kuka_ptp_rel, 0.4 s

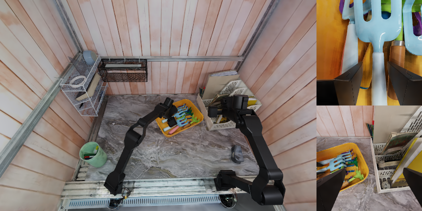R joints 0 68 74 -44 -1 -1, 349 -306 293, 79 1 -62, 1 -100 0, 86. L joints -35 138 114 -35 7 32, 467 -47 38, 35 -39 -85, -90 -40 -19, 36. Camera -111 67 892, 63 -2 -77, -2 -100 0

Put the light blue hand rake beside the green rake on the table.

L: PTP_REL {A1 0.03, A2 -0.90, A3 -1.01, A4 1.25, A5 -0.44, A6 0.15}
L: GRIP(0.0)
